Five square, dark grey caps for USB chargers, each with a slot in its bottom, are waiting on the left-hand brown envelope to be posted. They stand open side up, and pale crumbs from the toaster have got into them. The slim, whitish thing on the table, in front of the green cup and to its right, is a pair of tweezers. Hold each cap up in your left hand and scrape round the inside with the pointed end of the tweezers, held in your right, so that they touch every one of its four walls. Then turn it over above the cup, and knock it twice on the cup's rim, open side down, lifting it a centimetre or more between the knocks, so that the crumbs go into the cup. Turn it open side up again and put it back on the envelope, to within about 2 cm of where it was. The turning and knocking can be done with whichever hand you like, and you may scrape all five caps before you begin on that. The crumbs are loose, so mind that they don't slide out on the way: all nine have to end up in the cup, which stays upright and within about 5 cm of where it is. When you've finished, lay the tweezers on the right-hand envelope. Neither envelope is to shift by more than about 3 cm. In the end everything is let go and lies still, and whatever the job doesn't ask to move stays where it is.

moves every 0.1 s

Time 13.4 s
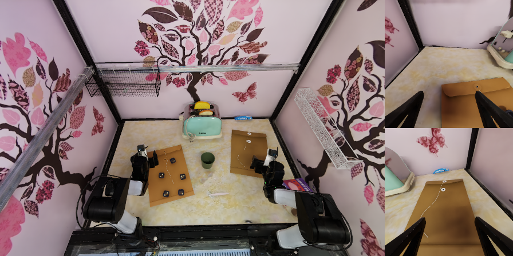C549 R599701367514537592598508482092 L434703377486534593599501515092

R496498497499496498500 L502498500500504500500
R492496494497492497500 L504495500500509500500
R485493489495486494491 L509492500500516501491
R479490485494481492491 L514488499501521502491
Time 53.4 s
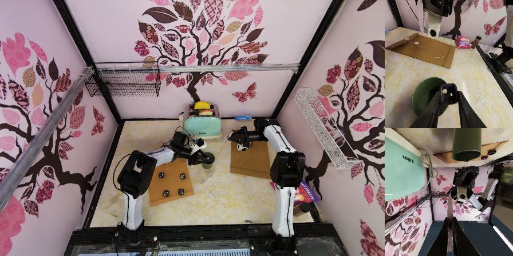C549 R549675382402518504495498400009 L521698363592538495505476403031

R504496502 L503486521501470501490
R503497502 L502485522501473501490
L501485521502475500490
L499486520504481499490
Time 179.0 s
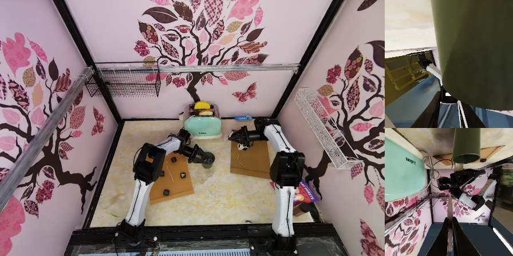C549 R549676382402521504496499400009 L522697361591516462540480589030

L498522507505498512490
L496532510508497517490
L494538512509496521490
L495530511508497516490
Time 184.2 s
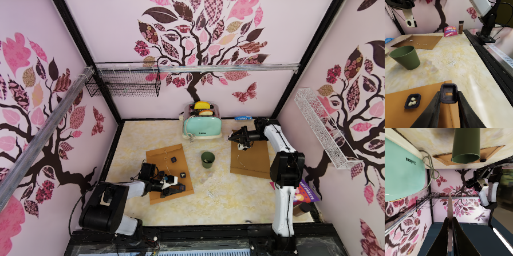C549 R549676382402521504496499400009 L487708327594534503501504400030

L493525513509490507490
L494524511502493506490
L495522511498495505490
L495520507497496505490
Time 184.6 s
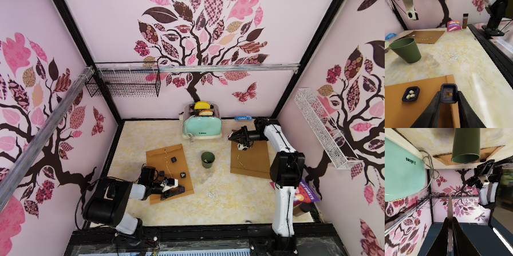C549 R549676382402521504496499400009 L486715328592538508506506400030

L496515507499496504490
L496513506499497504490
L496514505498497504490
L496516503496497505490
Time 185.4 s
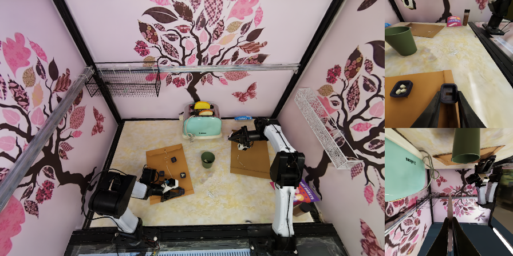C549 R549676382402521504496499400009 L486720327592540506507499400030

L496509505500498504490
L496509505501498504490
L496509505501498504490
L497508505501498504490
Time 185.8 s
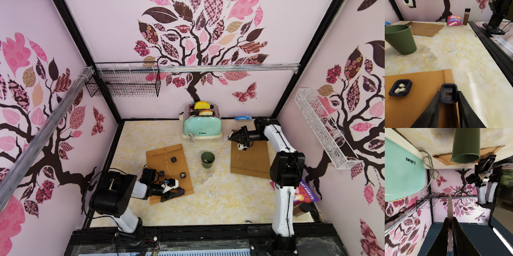C549 R549676382402521504496499400009 L485720327591541506508498400030

L497507505501498503490
L498504505
L498503504
L498503503
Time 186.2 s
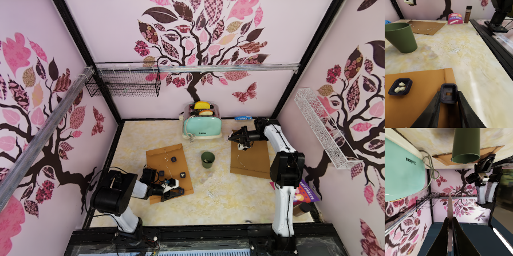C549 R549676382402521504496499400009 L485721327591542507508499400030

L498502502
L499502500
L499502500
L499502499
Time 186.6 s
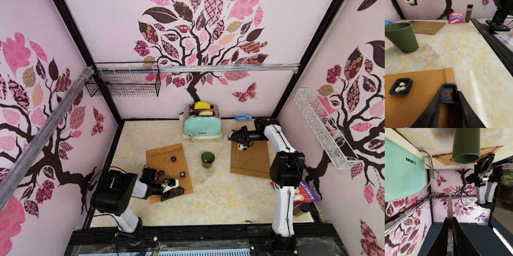C549 R549676382402521504496499400009 L485721328590542508509500400030

L499501498
L499501498
L500501498
L500501498
L500501498
L500501498
L500501498499500500523
L500501498499500500523
L500501498499500500516
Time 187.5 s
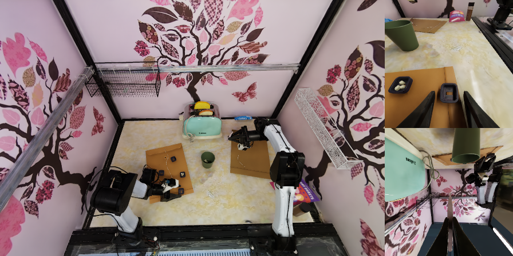C549 R549676382402521504496499400009 L485722328590543509510500400051

L501499498
L501498498
L501498498
L501493500502501498500
L502489503505501498500
L502480506509501497500
L503471510514501496500
L504466517512498496500
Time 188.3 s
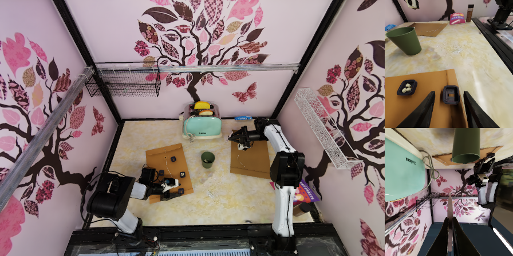C549 R549676382402521504496499400009 L485718329590542512510506401051

L505466522508495497500
L506474533503492497500
L506479543502491497500
L506483548502491497500
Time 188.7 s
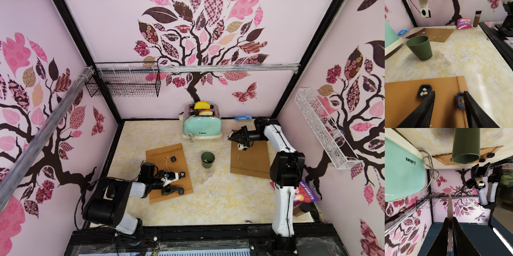C549 R549676382402521504496499400009 L485713337590540519517507402051

L506486537503493498500
L505491531504494498500
L505494527504494498500
L506497527505495498500
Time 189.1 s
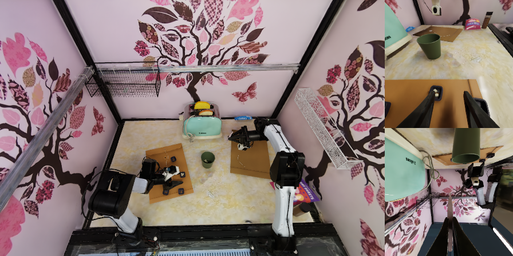C549 R549676382402521504496499400009 L486714344589540523524503403051

L506495526506495498500
L506491525507496498500
L506489523508497498500
L506490520508498498500
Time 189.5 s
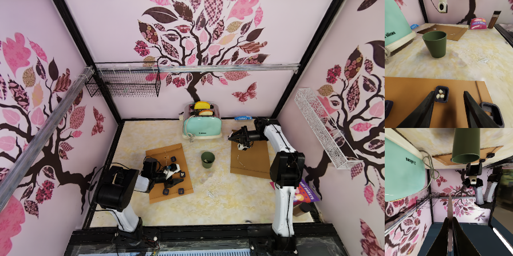C549 R549676382402521504496499400009 L486716348588540527529502404051

L506493518507498498500
L506495516507498498500
L506495516507498499500
L505492514507499499500
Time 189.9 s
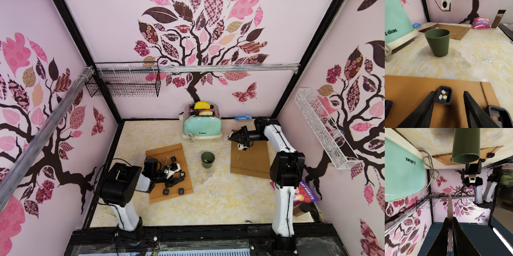C549 R549676382402521504496499400009 L486718350587540529531502405051

L505490512507499499500
L505489511507500499500
L505489511507500499500
L505490510507501499500
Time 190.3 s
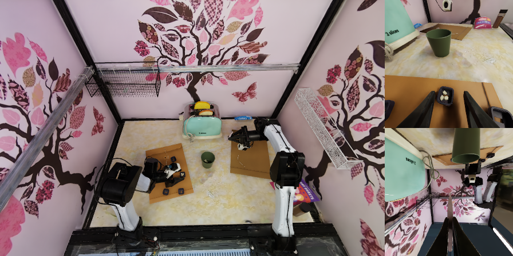C549 R549676382402521504496499400009 L486718350587539530532503405051

L505490510506501499500
L504491508506500499500
L502494505504500499500
L501497502
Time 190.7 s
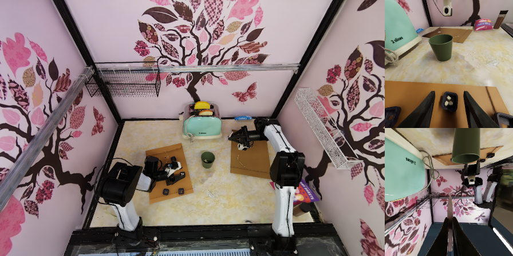C549 R549676382402521504496499400009 L488715353587537532531508405051

hold
hold
hold
hold
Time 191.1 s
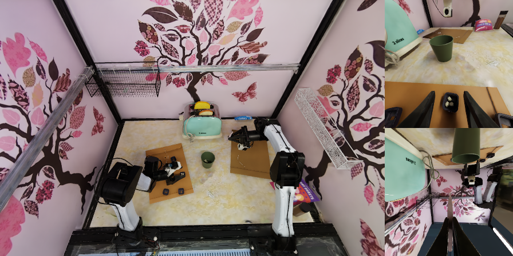C549 R549676382402521504496499400009 L488715353587536532531508405051

L498500500499503500513
L497499500498506500513
L496502500497510500507
L495505497496514500500
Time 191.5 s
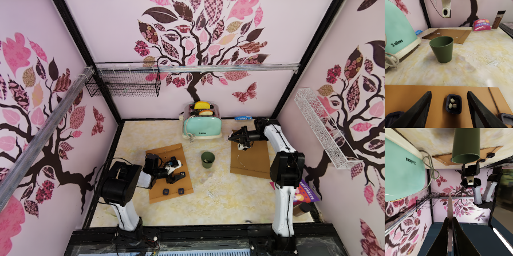C549 R549676382402521504496499400009 L488715355589537528527509404064

L495512493495515500500
L497515488495515500500
L498516484494512499500
L498513484494508499500
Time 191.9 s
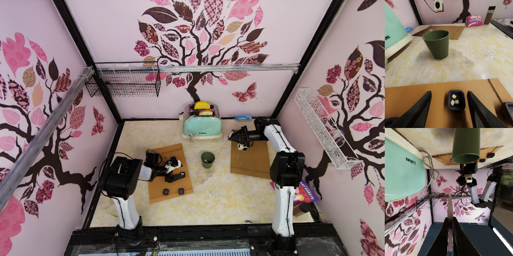C549 R549676382402521504496499400009 L487719355590540517516506401064

L498509486494505498500
L498506489495503498500
L498506491495502498500
L498506492495502498500
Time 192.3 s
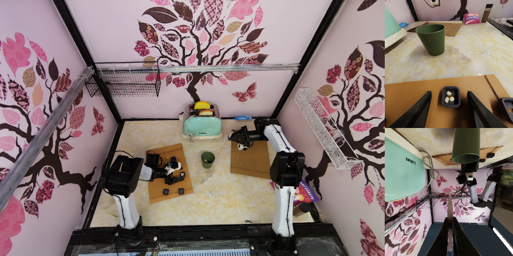C549 R549676382402521504496499400009 L487722353590541514514503401064

L498504493495502498500
L498501494496502497500
L499498495498502497500
L499497496498502497500
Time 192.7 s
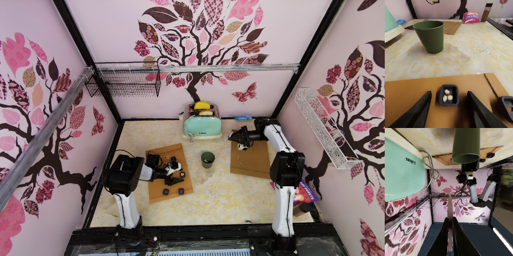C549 R549676382402521504496499400009 L487723352590542513514501401064

L499497496498501497500
L499497496498501497500
L499498496498501498500
L499499496
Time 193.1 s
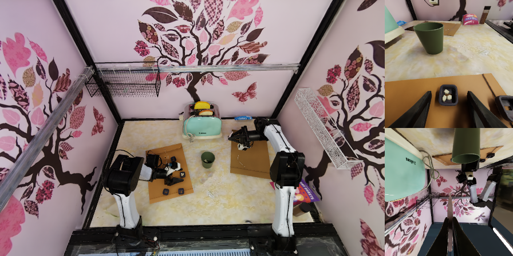C549 R549676382402521504496499400009 L486723352591540512513500401064

L499500497
hold
hold
hold
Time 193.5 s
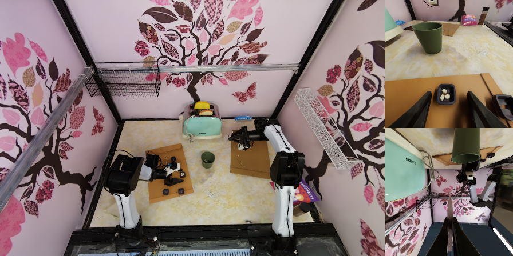C549 R549676382402521504496499400009 L486723351591540511513498401064

hold
hold
L500500501501500500460
L500500501501500500460
L500500501501500500474
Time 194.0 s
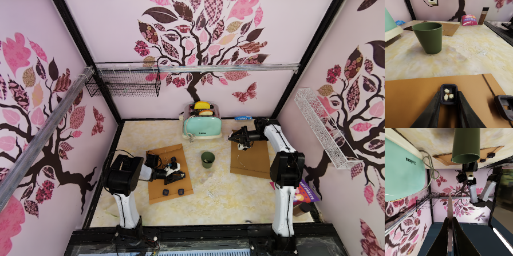C549 R549676382402521504496499400009 L486723351591540511513498401030

L500500501500500500490
L500500501500500500491
L500500501500500500491
L501495502502500500490
L501490504504500499490
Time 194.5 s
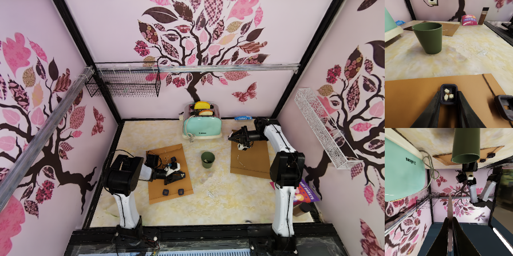C549 R549676382402521504496499400009 L486723351591540511513499401030

L501482506507500499490
L502472509510500499490
L503466508509503499490
L504465506506507499490
L510463505502512500490
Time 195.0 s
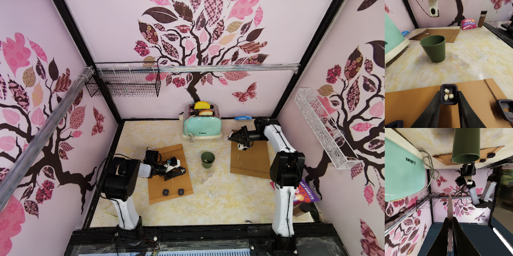C549 R549676382402521504496499400009 L487714355592538512510507401030

L515461501498516501490
L512471495496513501490
R494500498 L518474491494513501490
R488500496500498501492 L524479488491514501490
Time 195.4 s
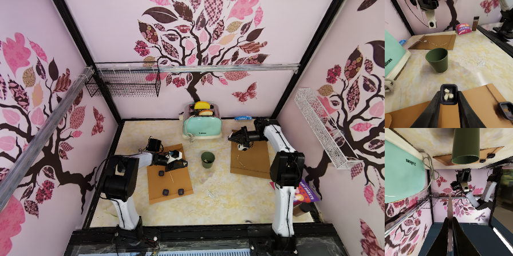C549 R549678382402521504495497400009 L491704360592539502498510400030

R485497494501497501492 L531475494492516501490
R477488492504494501492 L535478500492516501490
R470487488504492501492 L536485499491515502490
R467487486504491501492 L537489498489515502490
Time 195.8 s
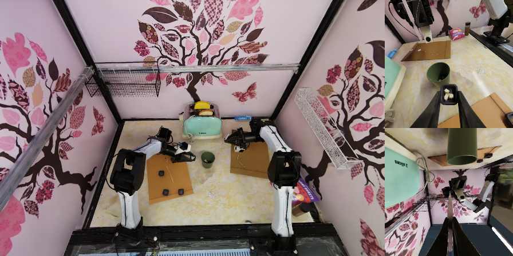C549 R545678380402521500499496400009 L501696364591539489484510402030

R476490489503494501492 L525495493490511502490
R477493488503494501492 L526497494491510502490
R477494488502494500492 L526499495491510502490
R475493487503493500492 L530499502492510502490
